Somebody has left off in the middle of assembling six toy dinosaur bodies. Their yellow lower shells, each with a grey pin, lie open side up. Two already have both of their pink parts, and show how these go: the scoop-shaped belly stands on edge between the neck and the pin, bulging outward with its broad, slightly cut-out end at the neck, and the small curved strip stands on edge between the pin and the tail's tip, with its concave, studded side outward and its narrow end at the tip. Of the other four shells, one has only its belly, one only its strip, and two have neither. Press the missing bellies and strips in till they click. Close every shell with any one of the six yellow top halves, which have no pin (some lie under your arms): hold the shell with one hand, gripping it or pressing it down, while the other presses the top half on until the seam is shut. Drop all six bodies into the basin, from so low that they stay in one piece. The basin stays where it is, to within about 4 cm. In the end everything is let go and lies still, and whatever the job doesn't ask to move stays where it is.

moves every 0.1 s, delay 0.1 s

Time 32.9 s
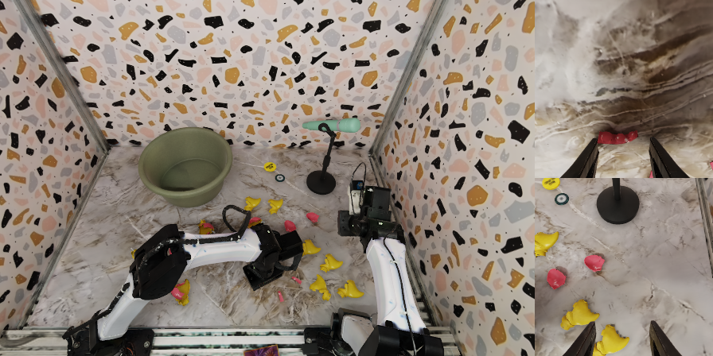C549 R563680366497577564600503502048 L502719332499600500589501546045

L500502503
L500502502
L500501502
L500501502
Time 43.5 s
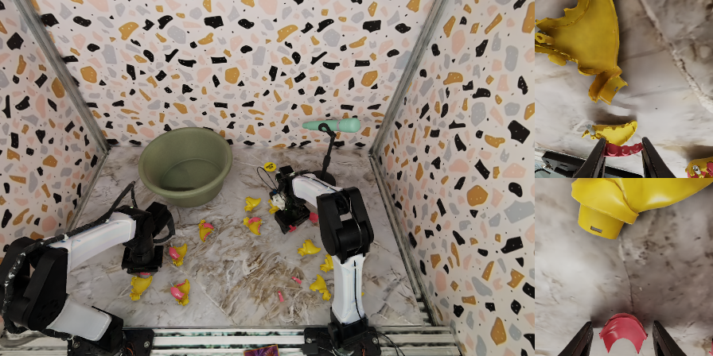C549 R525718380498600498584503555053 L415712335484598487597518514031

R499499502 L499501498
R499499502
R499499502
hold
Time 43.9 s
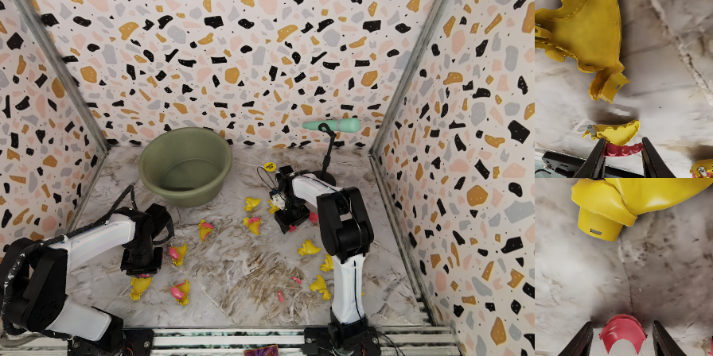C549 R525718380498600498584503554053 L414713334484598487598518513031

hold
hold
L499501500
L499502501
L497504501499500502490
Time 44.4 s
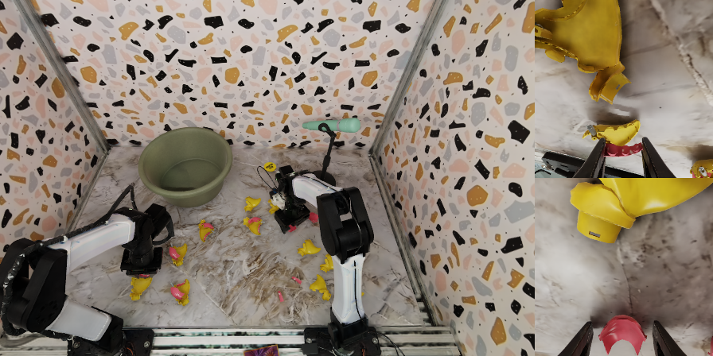C549 R525718380498600499584503554053 L414713334484598487598518513031

L497506502
L496508502497500503490
L495511503496500503490
L495512503496500503490
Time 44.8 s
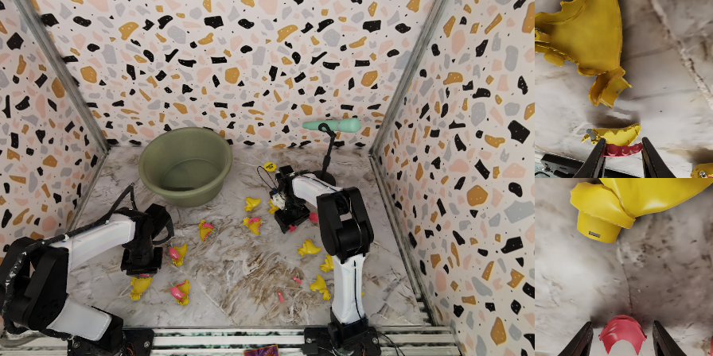C549 R525718380498600499584503554053 L414714334484598486597518514031

L495512505497500503490
L495512503498500503490
L494512500498500503490
L494510498498500503490
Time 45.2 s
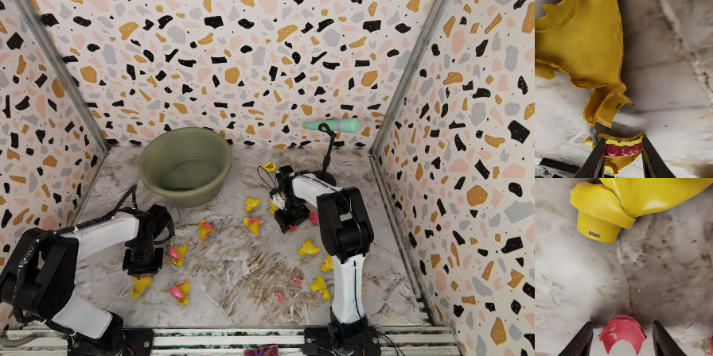C549 R525718380498600499584503554053 L413717335483597483597519514031

L494509496497500503490
L495509497497500503490
L495509497497500503490
L495509497497500503490
L495509497497501503490
L495509497497501503490
L495509497497500503490
L495509497497500503490
L496509497497500503490
L496509497497500503490
L496509497497500503490
L496509497498500503490
L496509497497500503490
L496509497497500503490
L496506495497500502490
L497503494
L499497496500500500490
L501491498502501499490
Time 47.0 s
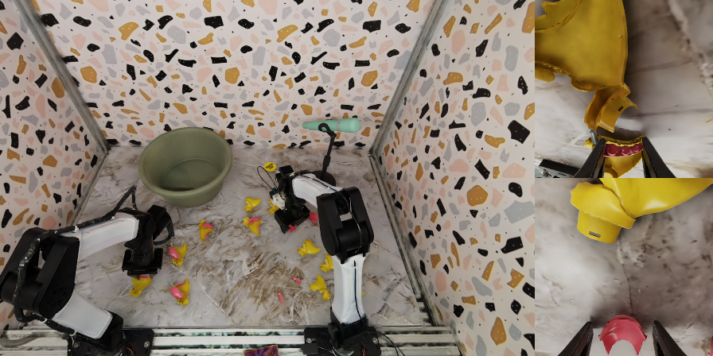C549 R525718380498600499584503554053 L413717335483597483597519514031

L502490499503501499490
L502490501503501499490
L502493499
L501496498
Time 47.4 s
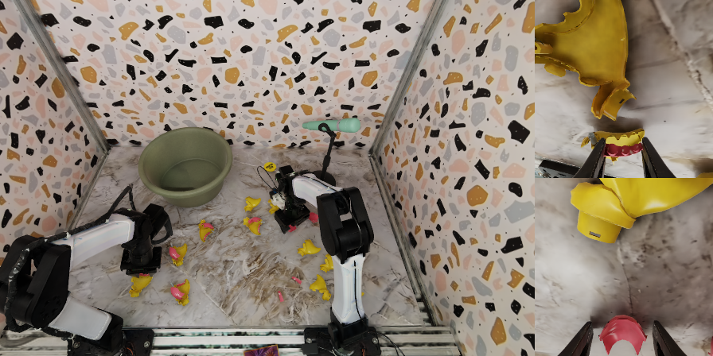C549 R525718380498600499584503554053 L413715335485598488597517515031

L501497498
L501497498
L501497498
L501498499
L501498499
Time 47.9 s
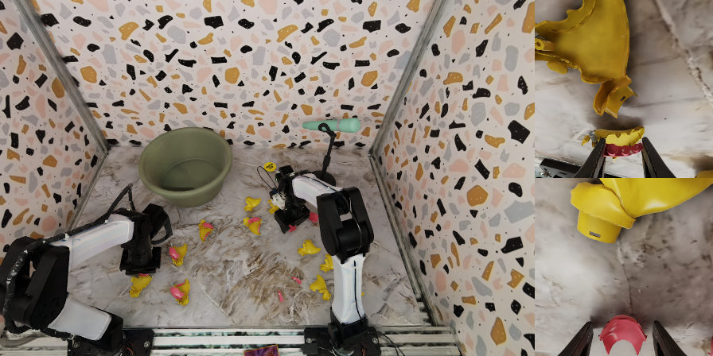C549 R525718380498600499584503554053 L413714335485598488597517515031

L501498501
L501498501
L501498502
L501499503
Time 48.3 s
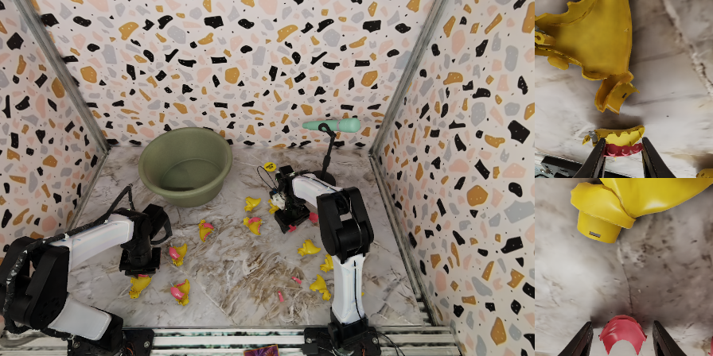C549 R525718380498600499584503554053 L413714334484598487597518515031

L501499502
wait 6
L500498497499499501490
L500496494497498501490
L502491493496496502490
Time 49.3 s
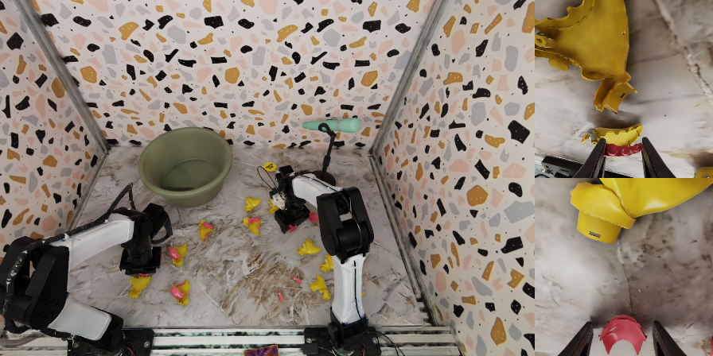C549 R525718380498600499584503554053 L413714335484598487597517514031

L503487493496494502490
L507486497495493503490
L509486499495492504490
L507493499494493504490
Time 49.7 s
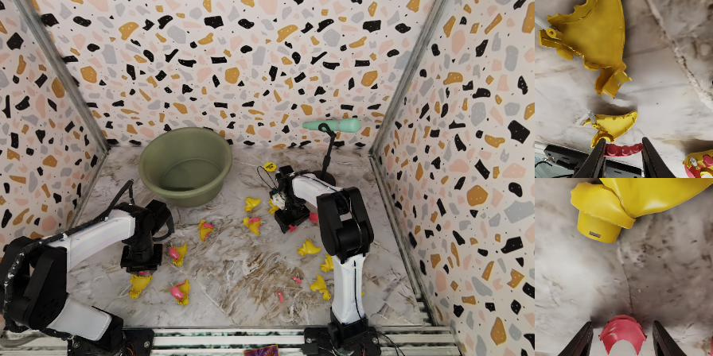C549 R525718380498600499584503554053 L415709335484598485597518516031

L503499496494494504490
L499503493494495503490
L498503493496497502490
L498502495497498502490
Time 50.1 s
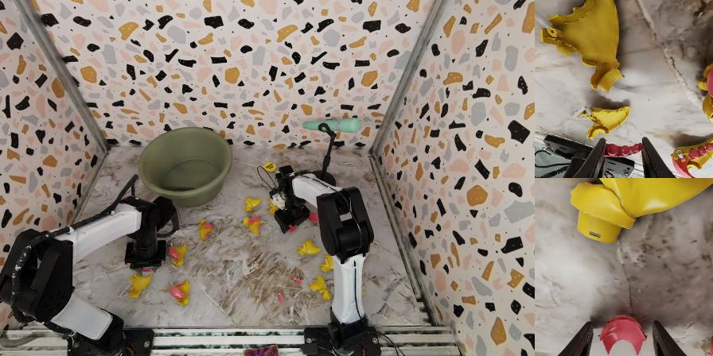C549 R525718380498600499584503554053 L417708336483597482596521519031

L498502496497498502490
L498502496497498502490
L498502496498498501490
L499501498
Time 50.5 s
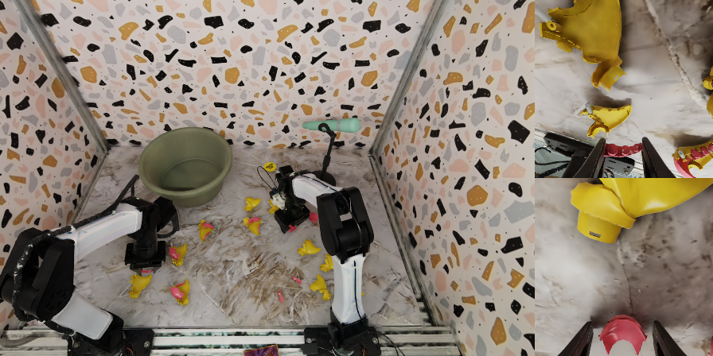C549 R525718380498600499584503554054 L417708335482596480596522520031

hold
hold
hold
hold
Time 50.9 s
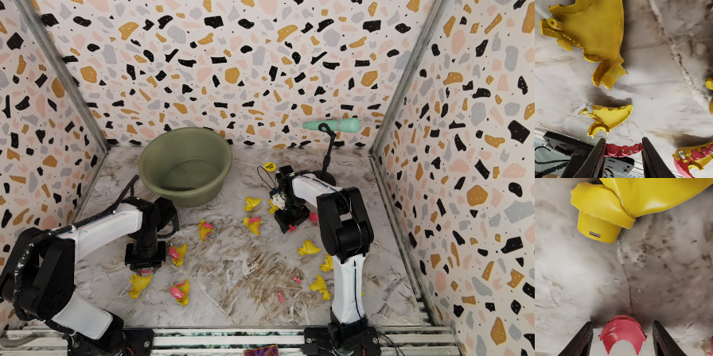C549 R525718380498600499584503554054 L417708335482596480595522520031

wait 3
L498504503503506499490
L496506507507511498490
L493510504508513498490
L490510503509512498490
L490509504507508499490
L491508506505505501490
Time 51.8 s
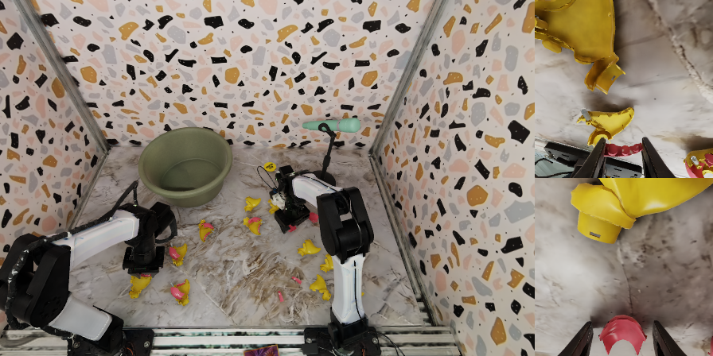C549 R525718380498600499584503554054 L415711333483597483597519512031

L494505508504504501490
L496503507504503501490
L496502506503502502490
L495502505503502502490
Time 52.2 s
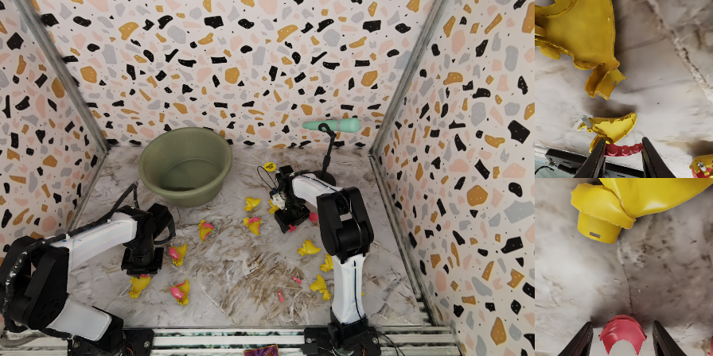C549 R525718380498600499584503554054 L415712333483597485598518511031

L495502505503502502490
L496502505503502502490
L496502504
L497501503
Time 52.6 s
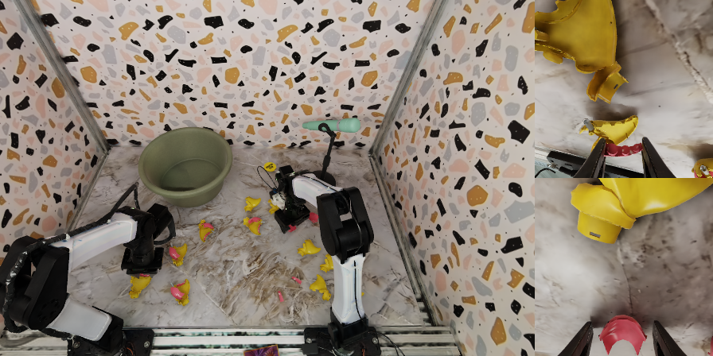C549 R525718380498600499584503554054 L414712334482597486598519510031

L498500502
hold
hold
hold
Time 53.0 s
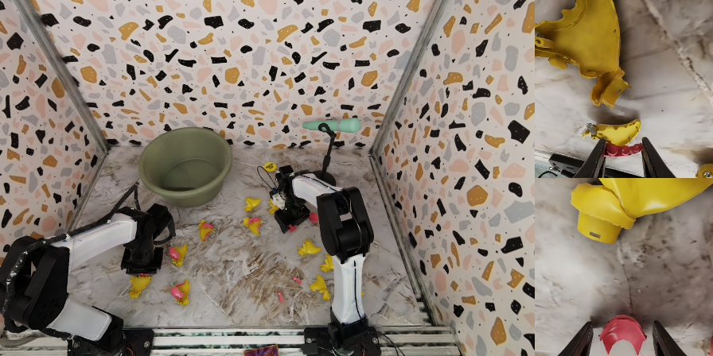C549 R525718380498600499584503554054 L413713335481597488598520509031

hold
L500500501
L499501502
L498504502
L497506502498500501490
L497509502497500501490
L497511502496500502490
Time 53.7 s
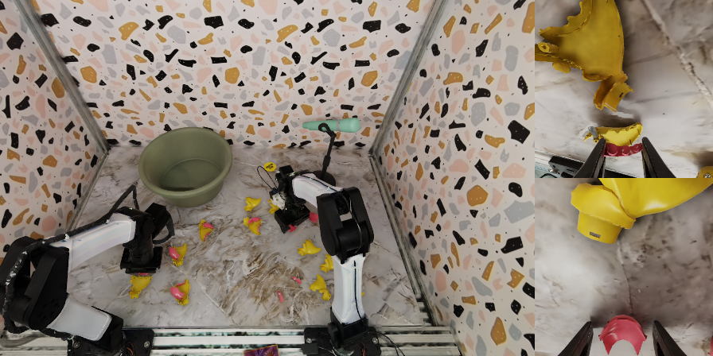C549 R525718380498600499584503554054 L413713335481598488598520510031

L497512503496500502490
L498512503497500502490
L497512501497500501490
L497513499497500501490
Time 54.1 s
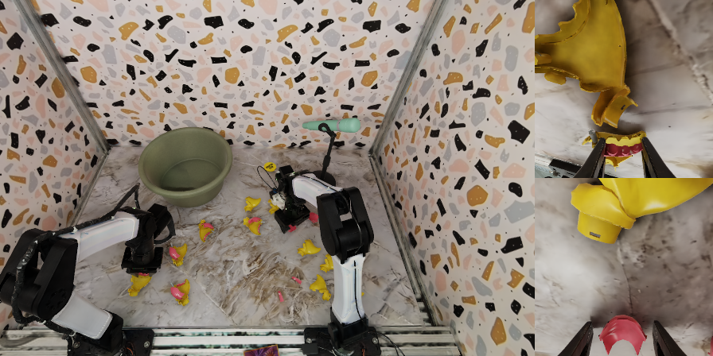C549 R525718380498600499584503554054 L412716336480597486597522510031

L497512496497500501490
L498510495496500501490
L499509495497500501490
L499509495497500501490
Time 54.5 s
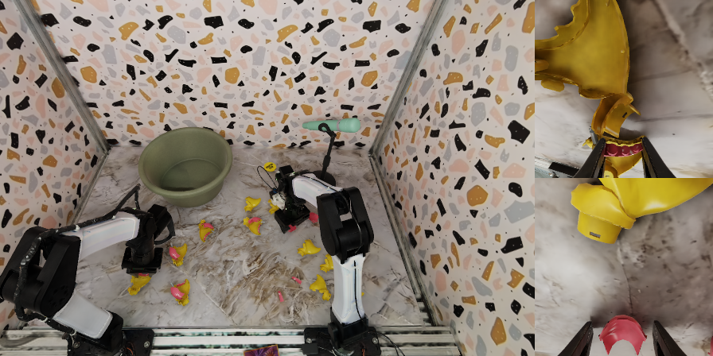C549 R525718380498600499584503554054 L411717336480597485597522509031

L499509495497500501490
L499509495497500501490
L499509495497500501490
L499509495497500501490
L499509495497500501490
L499509495497500501490
L499509495497500501490
L499509495497500501490
L499509496497500501490
L499509495497500501490
L499509495497500501490
L499510496497500501490
L498512497
L498512496497500501490
L497513495497500501490
L497513495497500501490
L498513495497500501490
L498513495497499501490
L498513495497499501490
L498513495497499501490
L498513495497499501490
L498513495497500501490
L498513495497500501490
L498513495497499501490
L498513495497499501490
L498513495497499501490
L498513495497499501490
L498513495497499501490
L498509494497500501490
L498506493497500501490
L499499495499500500490
L501493497502500499490
L502490499503501499490
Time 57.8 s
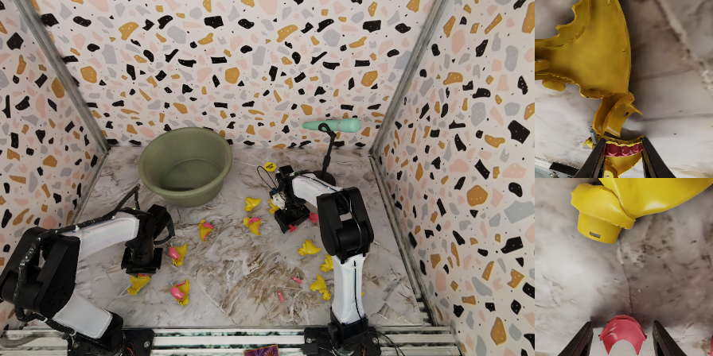C549 R525718380498600499584503554054 L411717336480597486597522509031

L503489501503501499490
L502493499
L502496498
L502497499
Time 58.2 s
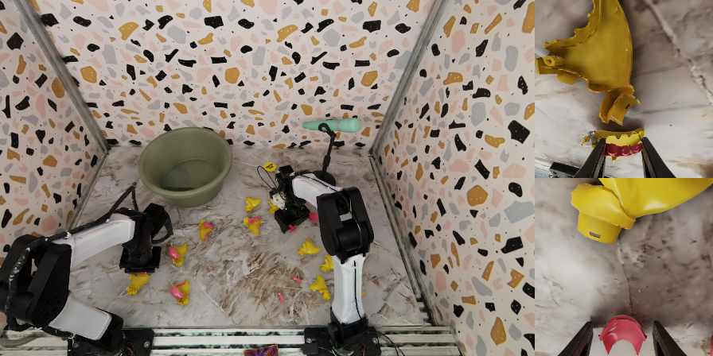C549 R525718380498600499584503554054 L411715337481598489597520510031

L502497500
L502497500
L502497500
L501497500
L502497501
L502498502
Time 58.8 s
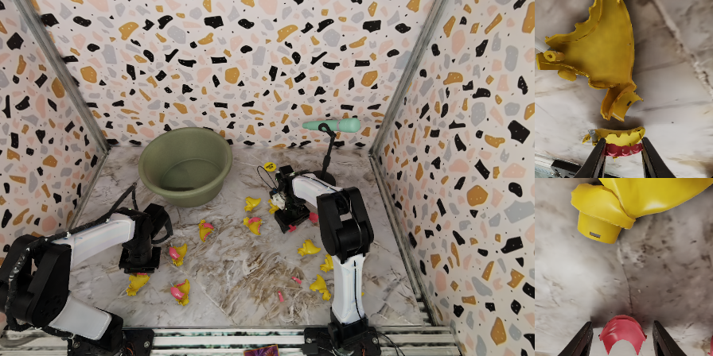C549 R525718380498600499584503554054 L411714336480597488597521510031

L501499501
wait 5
L500499497499499500490
L500497494497498501490
L503492493496497501490
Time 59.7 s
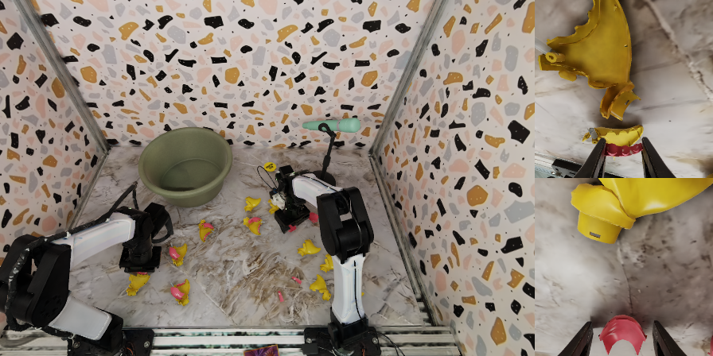C549 R525718380498600499584503554054 L411714336480597488597521509031

L506487494496495501490
L509485498496494501490
L511486500495493500490
L509492498494494500490
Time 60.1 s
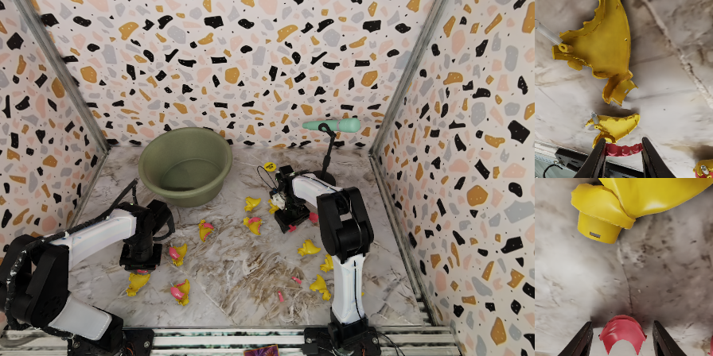C549 R525718380498600499584503554054 L413709336479597487597522511031

L506499495494495500490
L503502493494496500490
L502503494495497500490
L502503495497497500490
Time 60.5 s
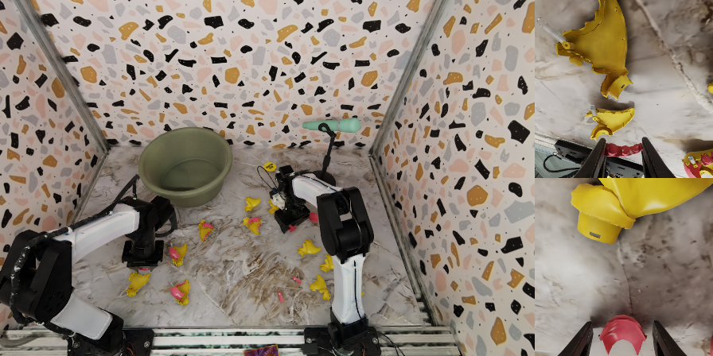C549 R525718380498600499584503554054 L414708337479596484596523514031

L502502496497498500490
L502502497
L502502498
hold
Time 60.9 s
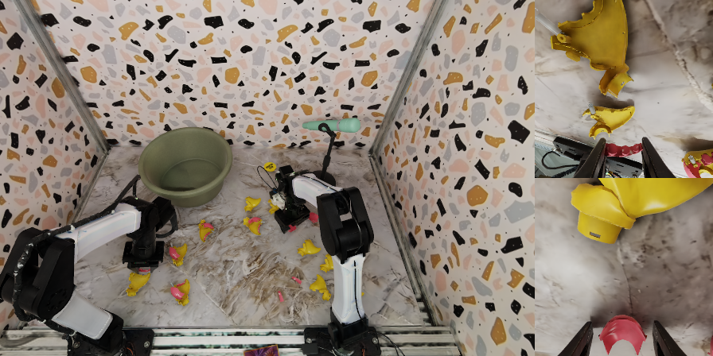C549 R525718380498600499584503554054 L415708336479596481596524515031

hold
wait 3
L498502504504505499490
L497505508508511498490
L494508505509513497490
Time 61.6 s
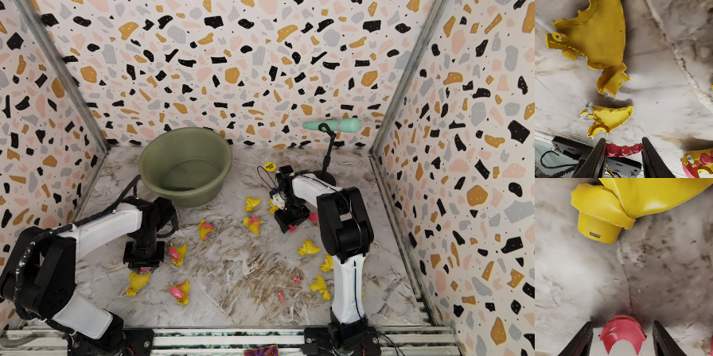C549 R525718380498600499584503554054 L415709336480596481596523514031

L490511500509513498490
L490510500506510500490
L491510502504506502490
L492507506503503502490
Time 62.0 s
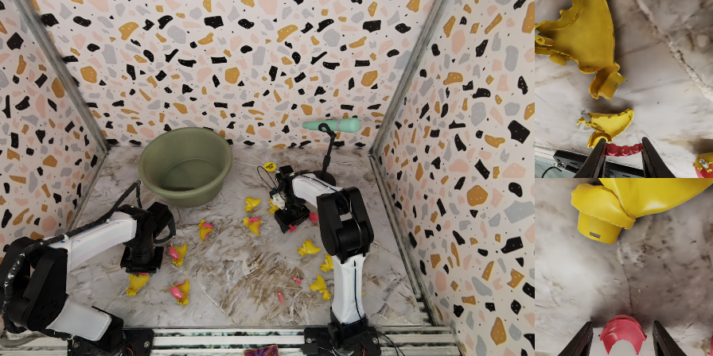C549 R525718380497600499584503554054 L414711334481597487598519505031

L493506504503502502490
L493505503502502502490
L493505502501502502490
L493504501501502502490
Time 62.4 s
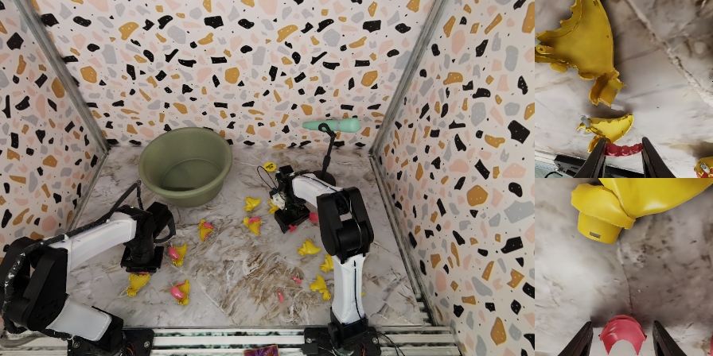C549 R525718380497600499584503554054 L414711335481598489598519504031

L493504501
L495504501
L497502501
L499501502
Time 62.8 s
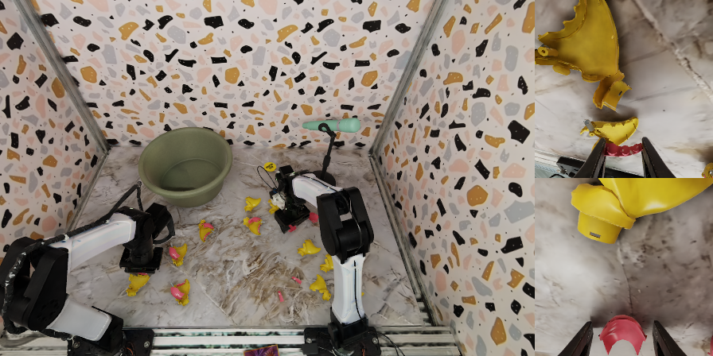C549 R525718380497600499584503554054 L413712335480597489598521503031

hold
hold
hold
hold
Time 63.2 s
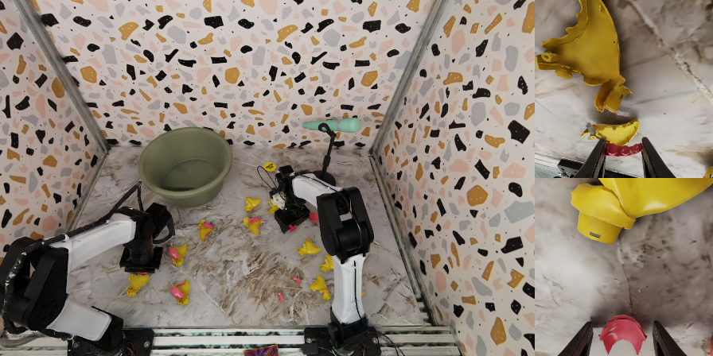C549 R525718380497600499584503554054 L412713336480597490598521503031

L499501500
L498502501
L497504501
L497506502499500501490
L497508502498500502490
L497509504
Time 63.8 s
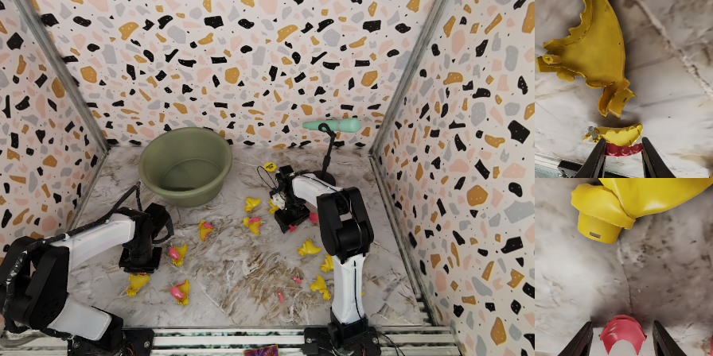C549 R525718380497600499584503554054 L411714336479597489598521503031

L498509504498500502490
L498509505
L498510502498500501490
L497510500
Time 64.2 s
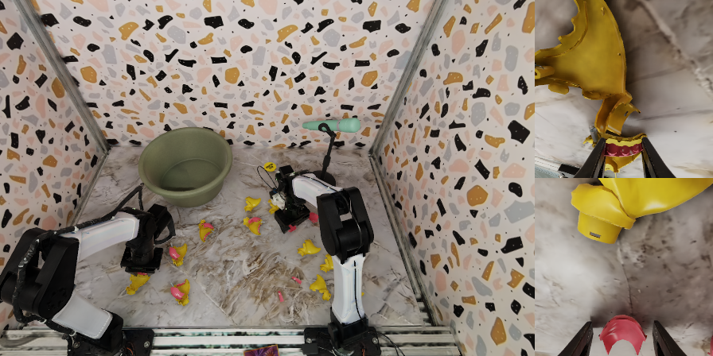C549 R525718380497600499584503554054 L410717337477596487597523503031

L498509498498499500490
L498509497
L498509497
L499509497
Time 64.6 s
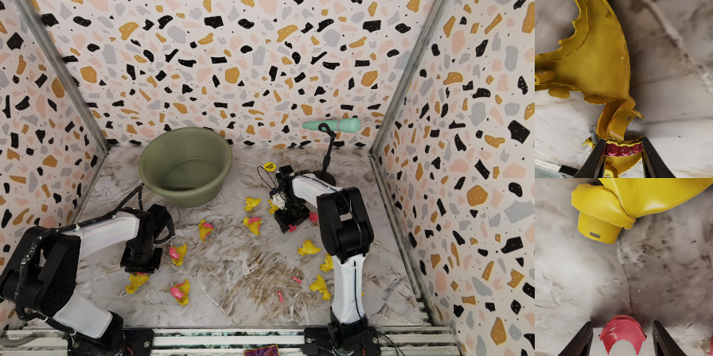C549 R525718380497600499584503554054 L410717337477596486597524503031

L499509497
L500509497
L500509497
L500509497
L500509497
L500509497
L500509497
L500509497
L500509497
L500509497
L500509497
L500506496
L499503494498500500490
L500497496500500500490
L501492498502501499490
L502489499503501499490
L503488501504501499490
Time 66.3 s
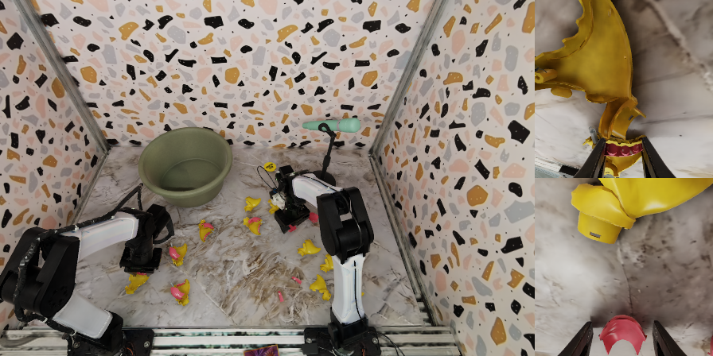C549 R525718380497600499584503554054 L410717337477597487597523503031

L502491500
L502493499
L501495499
L501495499
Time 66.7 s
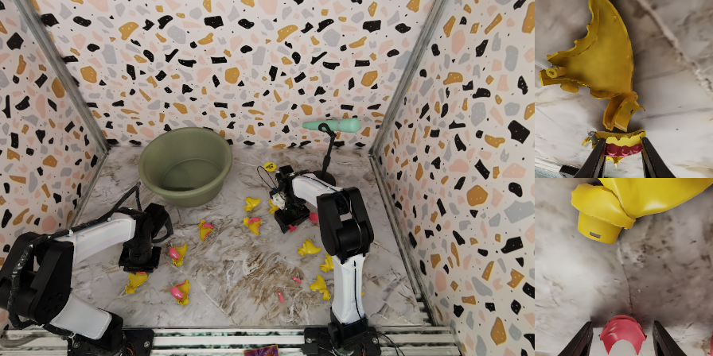C549 R525718380497600499584503554054 L410715337478597490597522504031

L501495499
L502495499
L501495500
L501497500
L501498501
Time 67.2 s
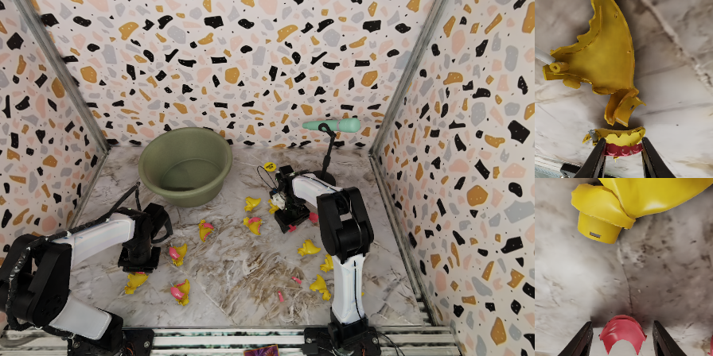C549 R525718380497600499584503554054 L410714337478597490597522504031

L501498502
L501499502
L501499503
L501499503
L501499502
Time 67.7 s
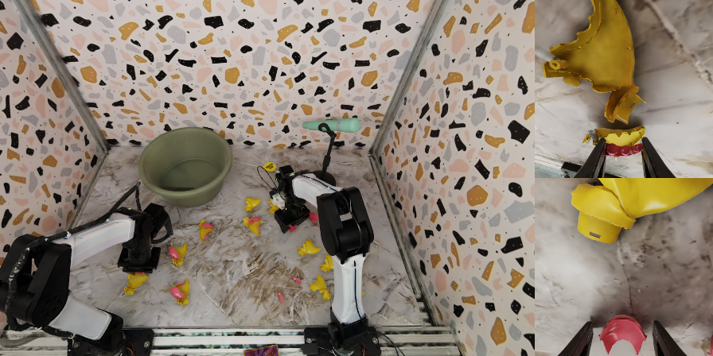C549 R525718380497600499584503554054 L410714337478597489597523503031

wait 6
L500498497499499500490
L500497494497499501490
L502492493496498501490
L505488493496497501490
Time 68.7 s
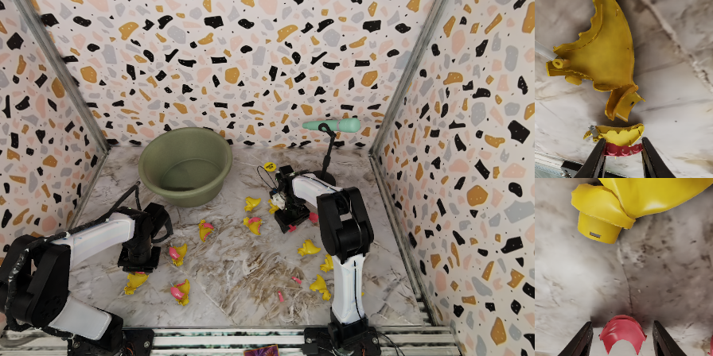C549 R525718380497600499584503554054 L410713336478597489597523504031

L508486497496496501490
L510486498495496501490
L508492498495496500490
L505499495494497500490
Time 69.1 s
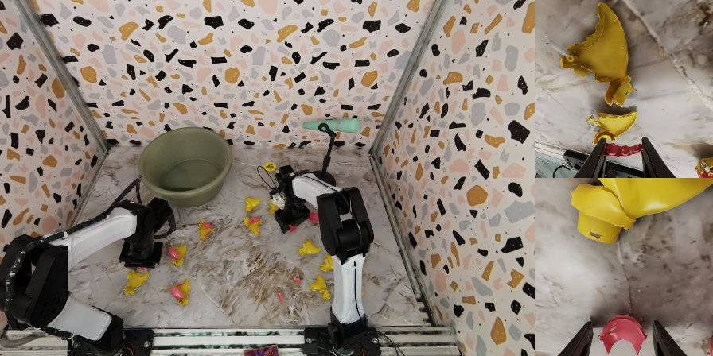C549 R525718380497600499584503554054 L413708338477597490597524506031

L502504491493498500490
L502504492494498500490
L502504493495499499490
L502504495496499499490
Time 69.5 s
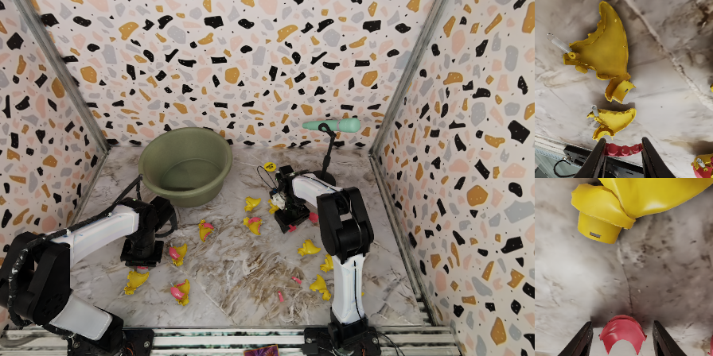C549 R525718380497600499584503554054 L413708338476596488597525507031

L502504495496499499490
L502503495496499499490
L502502496497500499490
L501501498
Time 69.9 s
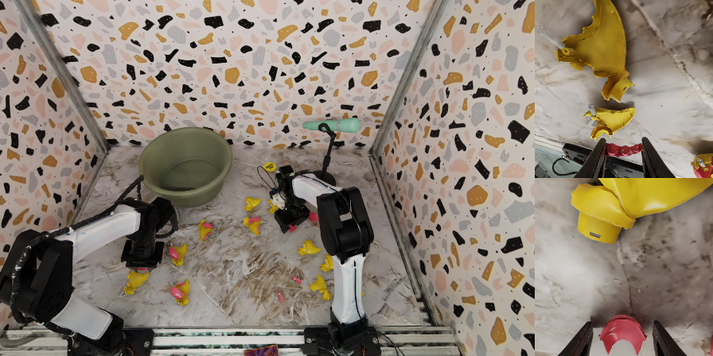C549 R525718380497600499584503554054 L413708337477596485597525507031

hold
hold
hold
L498502504504504499490
L497505508508508498490
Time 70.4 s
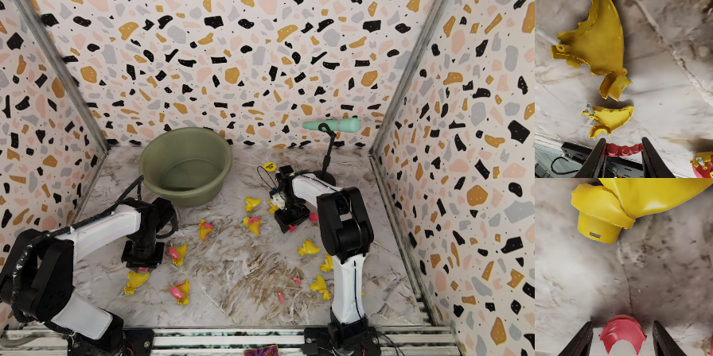C549 R525718380497600499584503554054 L414709336477596484597524507031

L494509505509509497490
L490511500508509498490
L490510500505506500490
L491509503503504501490
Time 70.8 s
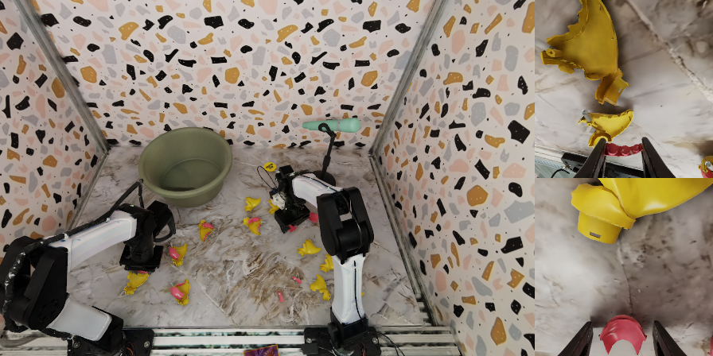C549 R525718380497600499584503554054 L413711335479597489598521501031

L494506505503502502490
L494505504503501502490
L494505502502501502490
L494505501502501502490
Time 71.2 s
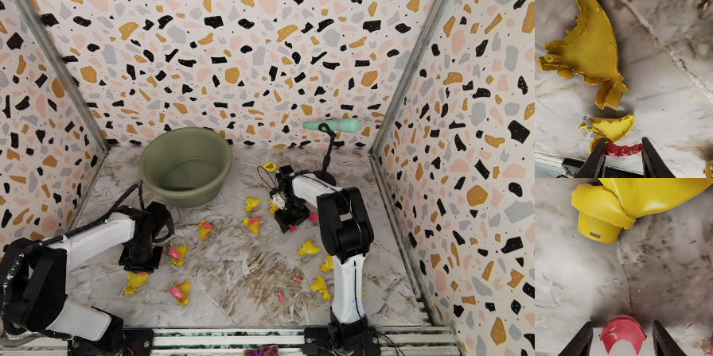C549 R525718380497600499584503554054 L412712336480598490598520500031

L494505501
L494504501
L495502502
L497501503
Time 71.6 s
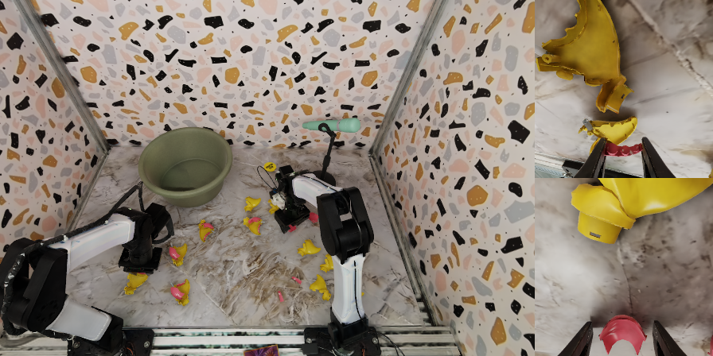C549 R525718380497600499584503554054 L412713336479597491598521499031

L498500502
hold
hold
hold
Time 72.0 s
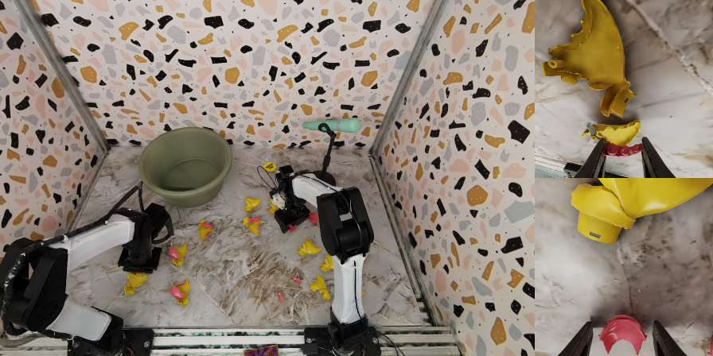C549 R525718380497600499584503554054 L411713336478597492598522499031

hold
L500500501
L499501501
L497504502499500501490
L496506502
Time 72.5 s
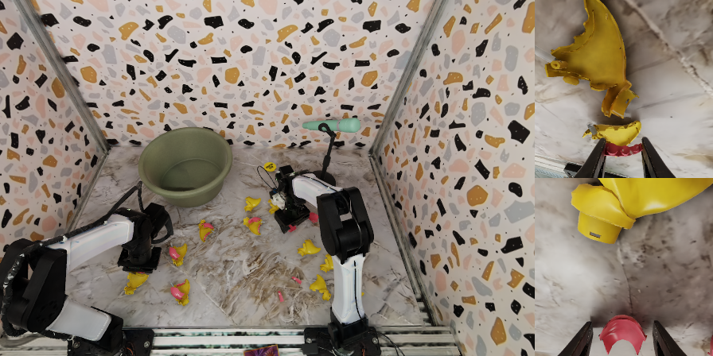C549 R525718380497600499584503554054 L411713337478597492598522500031

L496508502498500502490
L497511502496500502490
L498513502496500502490
L498513503496500501490
